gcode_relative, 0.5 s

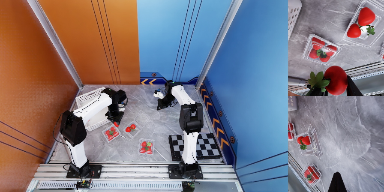R 388 -162 129, -8 49 -87, 48 -74 -47, 0. L 265 129 147, -20 2 -98, -35 -94 5, 35. Camera -132 -66 892, 65 1 -76, 1 -100 -1

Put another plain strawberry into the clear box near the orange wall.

T2 G91 G1 X-13.9 Y-53.1 Z-6.4 A0.7 B-2.9 C9.4 S31.0
